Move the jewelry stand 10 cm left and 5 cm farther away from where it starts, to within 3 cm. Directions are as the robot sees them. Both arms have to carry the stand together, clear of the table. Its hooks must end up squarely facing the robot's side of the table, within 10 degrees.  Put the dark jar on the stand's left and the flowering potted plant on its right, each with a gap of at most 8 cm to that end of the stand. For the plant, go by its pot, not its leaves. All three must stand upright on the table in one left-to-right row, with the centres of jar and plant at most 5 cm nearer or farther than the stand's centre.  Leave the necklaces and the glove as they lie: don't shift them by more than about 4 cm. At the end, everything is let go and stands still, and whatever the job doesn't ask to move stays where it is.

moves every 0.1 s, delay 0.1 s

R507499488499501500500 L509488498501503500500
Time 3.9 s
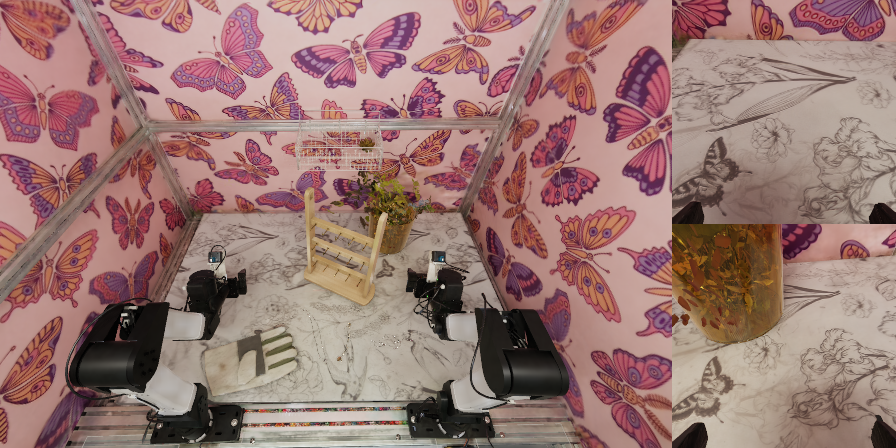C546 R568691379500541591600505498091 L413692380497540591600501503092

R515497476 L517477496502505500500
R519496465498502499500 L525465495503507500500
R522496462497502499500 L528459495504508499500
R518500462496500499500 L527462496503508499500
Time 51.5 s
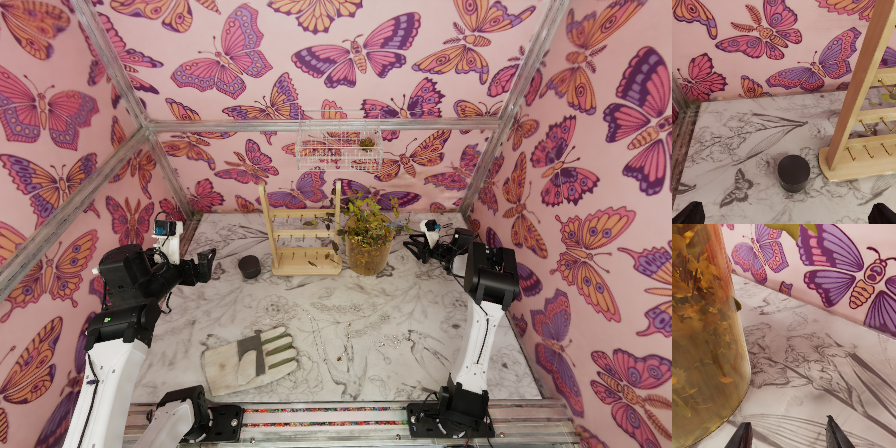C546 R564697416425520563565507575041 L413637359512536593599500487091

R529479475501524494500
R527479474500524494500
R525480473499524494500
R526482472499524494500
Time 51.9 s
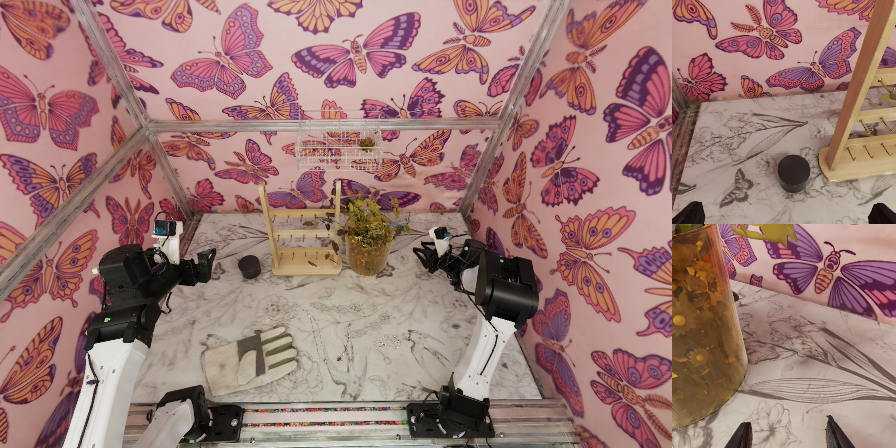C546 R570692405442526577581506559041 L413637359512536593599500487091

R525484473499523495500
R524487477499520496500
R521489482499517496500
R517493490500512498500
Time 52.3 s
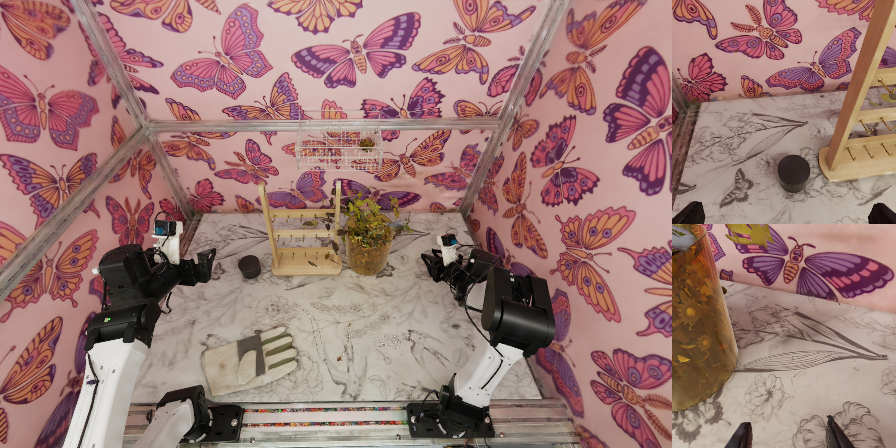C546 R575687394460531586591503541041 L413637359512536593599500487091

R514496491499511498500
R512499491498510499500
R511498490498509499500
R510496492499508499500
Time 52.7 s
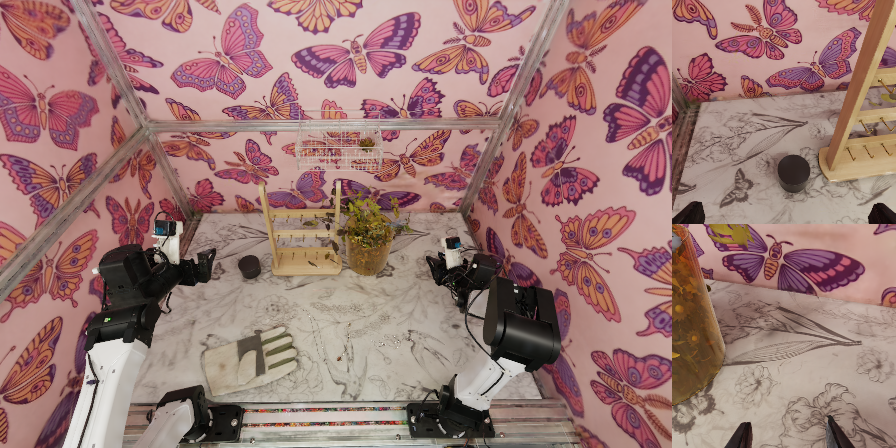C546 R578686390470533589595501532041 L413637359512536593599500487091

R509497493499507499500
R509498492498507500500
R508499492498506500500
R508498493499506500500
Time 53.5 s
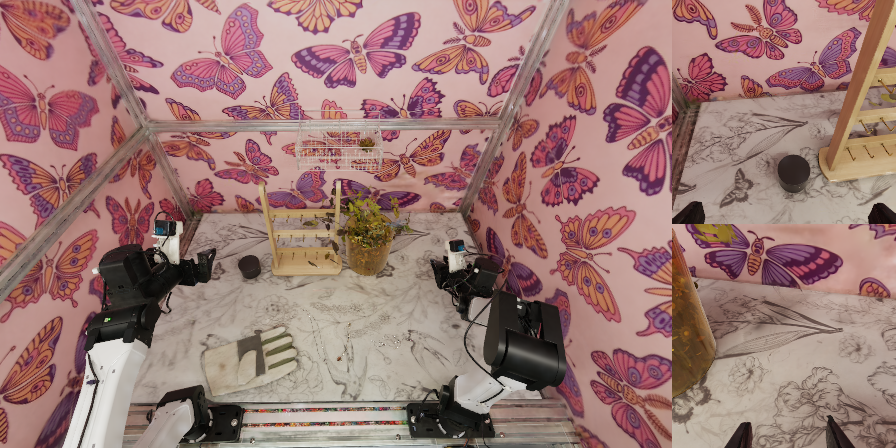C546 R580685386478536591597500523041 L413637359512536593599500487091

R505498501
R504497502
R503497502
R502497502
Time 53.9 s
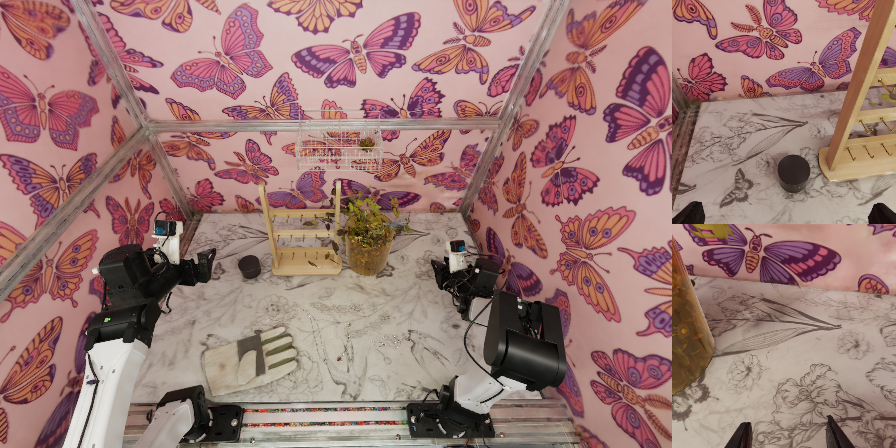C546 R580685386478536591597501523041 L413637359512536593599500487091

R502497502
R502497502
R501497502
R501497502
R500497502
R500498502
R500497502
R500498502
R500498501
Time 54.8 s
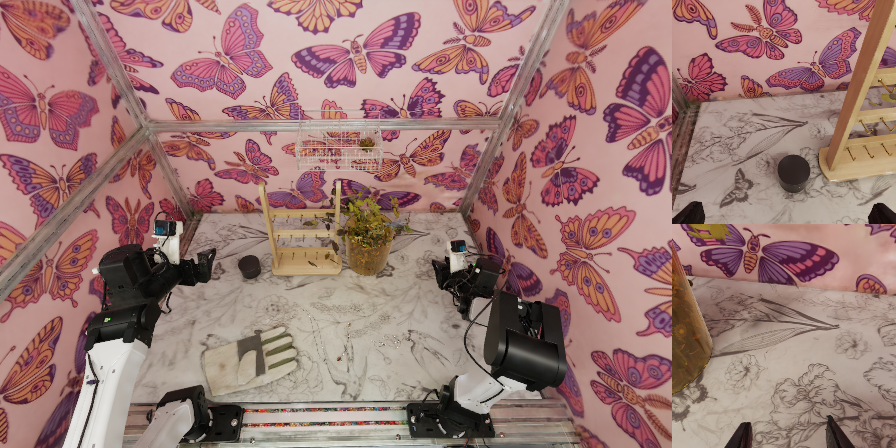C546 R581685386479536591597501522041 L413637359512536593599500487091

hold
hold
hold
hold
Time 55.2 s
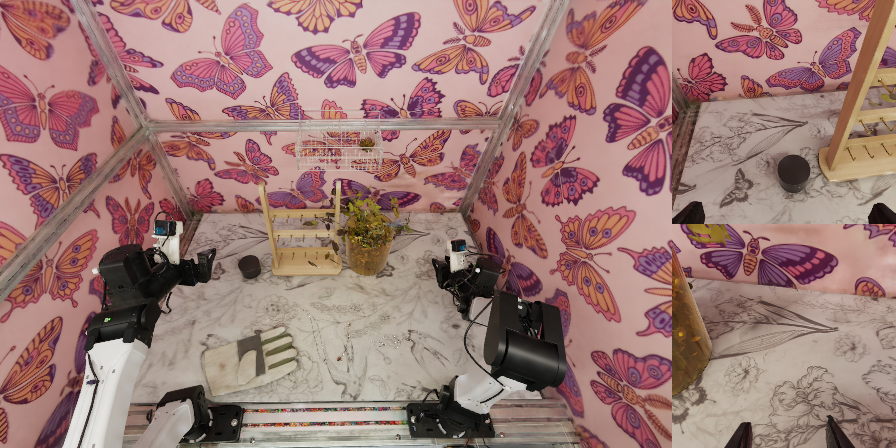C546 R581684386479536591597500522041 L413637359512536593599500487091

hold
hold
hold
hold
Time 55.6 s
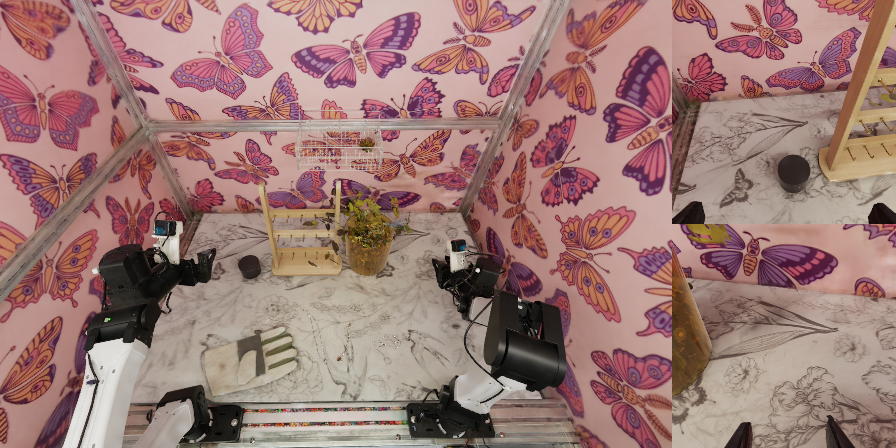C546 R581684386479535591597500522041 L413637359512536593599500487091

hold
hold
hold
hold
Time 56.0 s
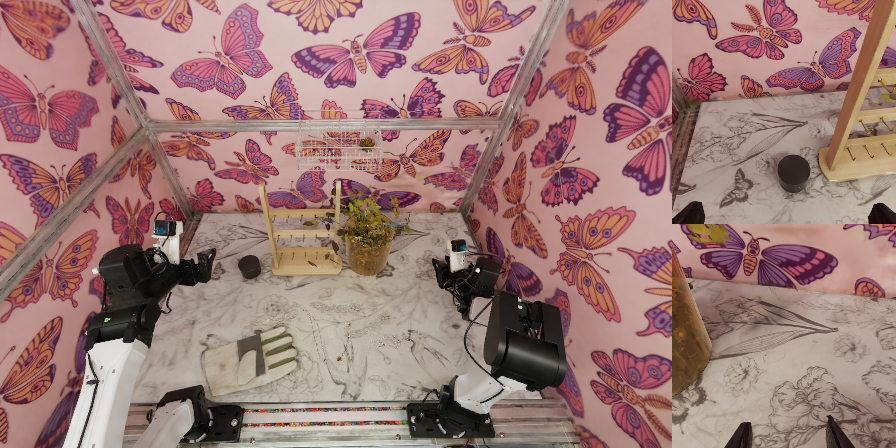C546 R581684386479535591598500522041 L413637359512536593599500487091

hold
hold
hold
hold
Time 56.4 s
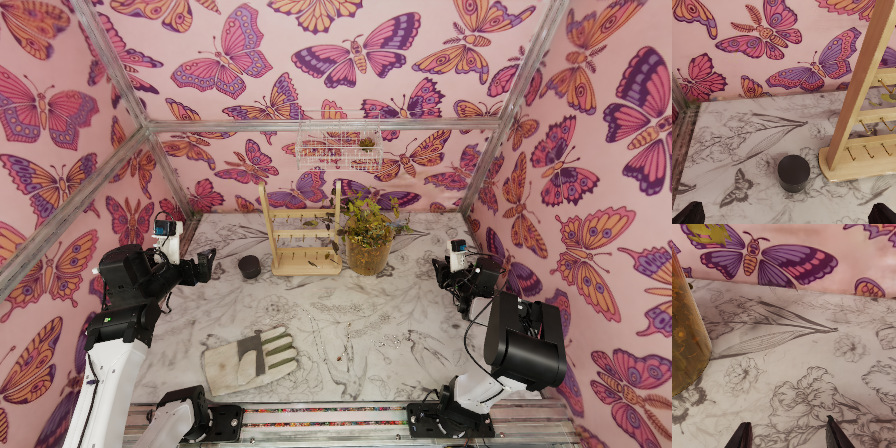C546 R581684386479535591598500522041 L413637359512536593599500487091

done
